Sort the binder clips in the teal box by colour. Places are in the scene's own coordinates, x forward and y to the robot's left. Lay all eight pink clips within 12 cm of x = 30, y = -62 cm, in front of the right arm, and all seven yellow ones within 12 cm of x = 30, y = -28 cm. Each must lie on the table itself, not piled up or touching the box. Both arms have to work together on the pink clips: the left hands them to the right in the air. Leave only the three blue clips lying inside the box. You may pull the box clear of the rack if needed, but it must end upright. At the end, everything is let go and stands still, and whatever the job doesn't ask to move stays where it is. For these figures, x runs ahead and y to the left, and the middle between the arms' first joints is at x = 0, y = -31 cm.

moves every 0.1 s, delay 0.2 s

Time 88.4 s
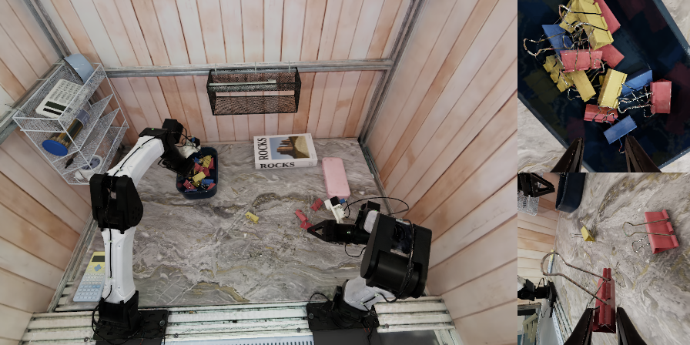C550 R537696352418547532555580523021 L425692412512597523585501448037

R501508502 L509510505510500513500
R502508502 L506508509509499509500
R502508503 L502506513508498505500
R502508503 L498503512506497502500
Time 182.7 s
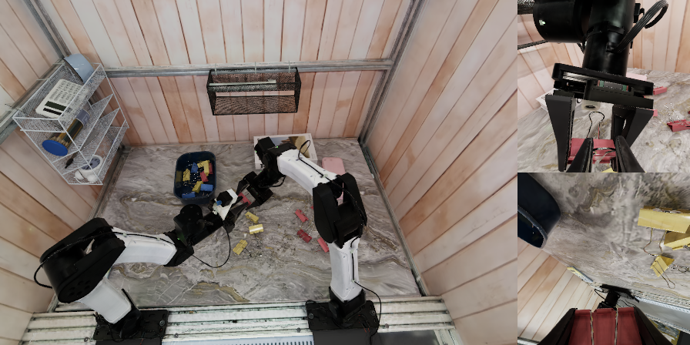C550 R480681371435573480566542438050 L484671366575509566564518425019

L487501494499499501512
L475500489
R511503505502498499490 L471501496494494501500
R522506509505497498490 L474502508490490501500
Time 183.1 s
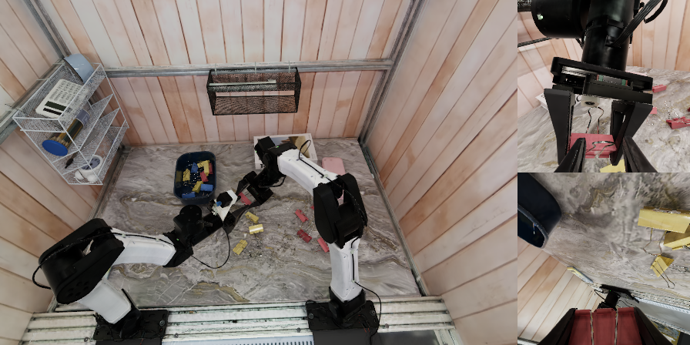C550 R480680371435573481566543438050 L482672365575511566564518425033

R534508506511494495504 L481507519485488502500
R544510503515493492500 L481514526482486502500
R536509497513493492500 L486510524485489501500
R536509496514491492500 L486509525485488501500
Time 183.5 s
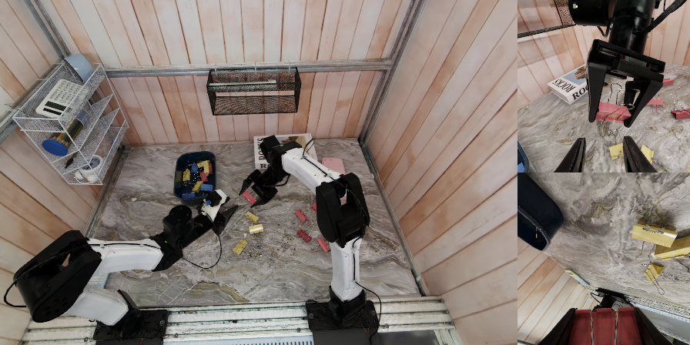C550 R486681373437576484569546444050 L474672366569517571569513429033

R539512497516490491500 L485511527484488501500
R535514497513492492500 L488507524487489501500
R538513499515492491500 L486511526486488501500
R538511501517491491500 L485518527484487502500
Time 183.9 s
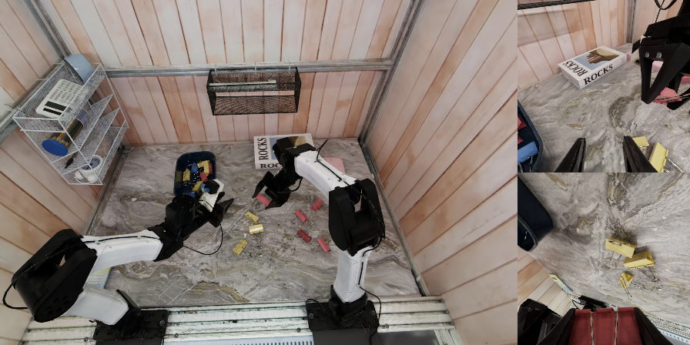C550 R498682371443582491576548456050 L469674374560528575577505436033

R532511501514492492500 L486517524485489502500
R536511502516492492500 L485516525485488502500
R538512502517491491500 L485515524484488502500
R533513501514492492500 L488513521486489502500
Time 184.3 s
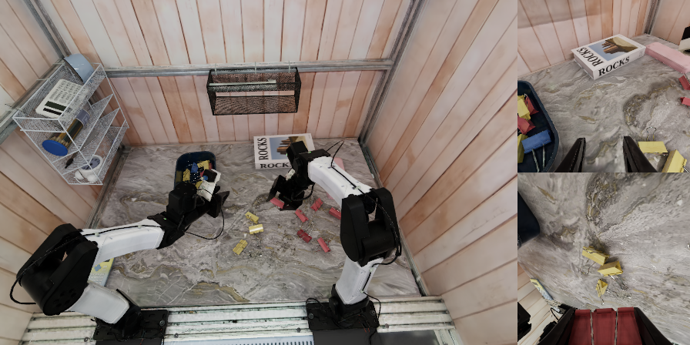C550 R509684370450587500582547468050 L465676381551538577583500445033

R535511502516492492500 L486514522485488502500
R537511503518490491490 L486517521483487503500
R532511501514492492504 L487515519486488502500
R535510503516491491500 L485516520485487502500
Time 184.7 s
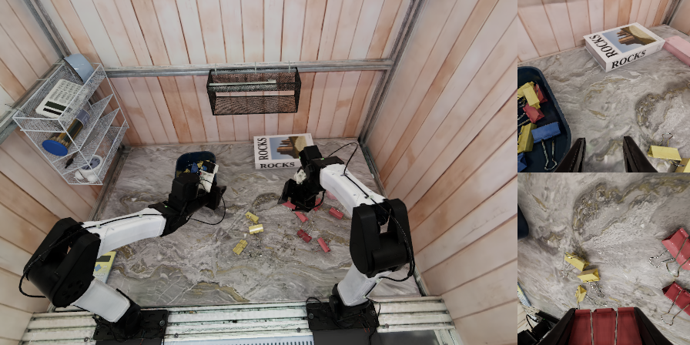C550 R519686369456589510587545481050 L461678388543549576589495454033

R537511504518490491500 L483518521483487503500
R532512502514492492500 L486515519486488502500
R534510503516491492500 L484515520485487502500
R536509505518490491500 L483518519483487503500
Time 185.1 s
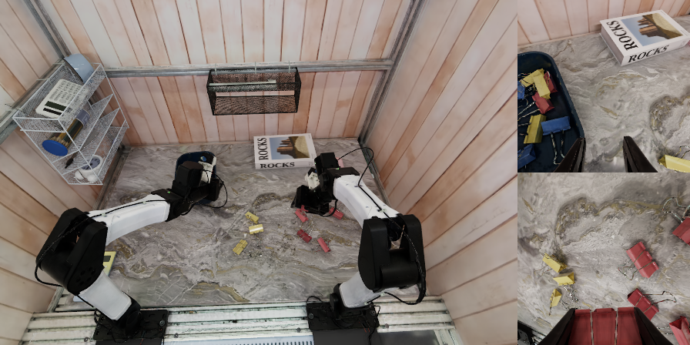C550 R531688368462590521591541493050 L457681394533559574593491465033

R531510504515491492500 L486516519486488503500
R534509504516491491500 L483518519485487503500
R535508505518489491500 L481520518483486503500
R530509503515491493500 L484517517485488503500
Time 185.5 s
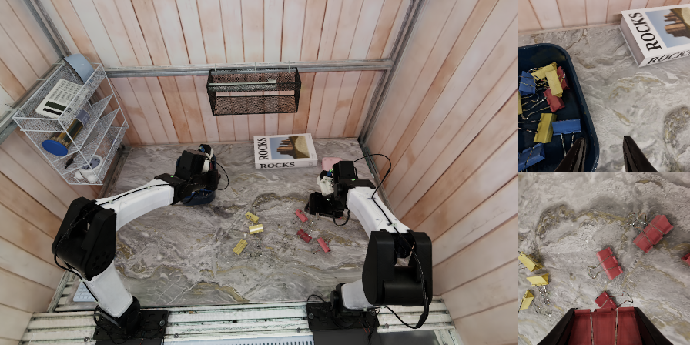C550 R542690368467589532594534505050 L454682401525568569596489476033

R532507504517490493500 L481518518484487503500
R532506505519487492500 L480520517483486504500
R526506504516489494500 L484518515485488503500
R526505505517489493500 L482520513484488504500
